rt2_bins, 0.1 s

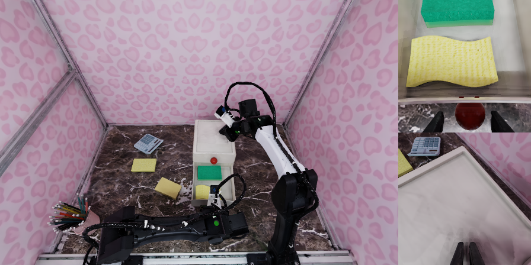R 488 -127 238, 45 55 -71, 79 -61 3, 8. L 176 -72 125, 65 -4 -76, -6 -100 0, 49. Camera -78 -12 896, 65 -1 -76, -1 -100 0

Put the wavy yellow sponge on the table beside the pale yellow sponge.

0 128 128 128 128 129 128 235 121 130 133 133 132 114 103
